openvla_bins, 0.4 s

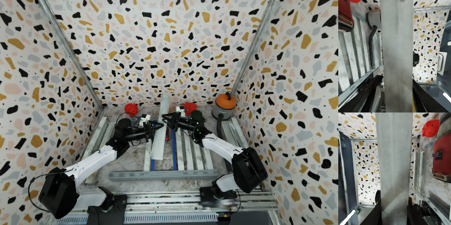R -28 31 747, -94 -26 23, 0 67 74, 35. L -42 89 706, 96 -17 24, 7 -66 -75, 67. Camera 891, -1 -67 -74

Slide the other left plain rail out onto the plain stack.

151 139 140 120 141 111 0 103 148 130 119 118 148 186
